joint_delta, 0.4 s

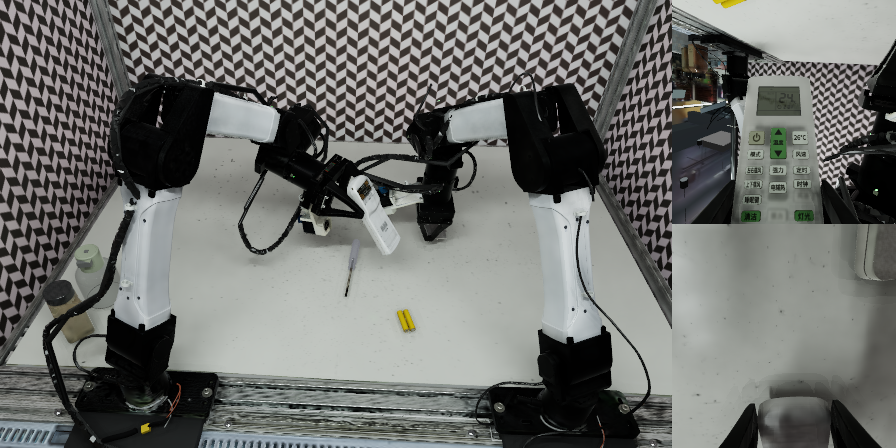R joints 22 121 89 -53 -1 -67, 382 -143 30, 6 3 -100, 100 0 6, 45. L joints -26 113 81 -46 75 -107, 278 -9 168, -39 -89 -26, 92 -38 -9, 53. Camera -393 4 707, 75 4 -66, 5 -100 0

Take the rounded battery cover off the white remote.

R494510486475504494493 L500500500500500500460
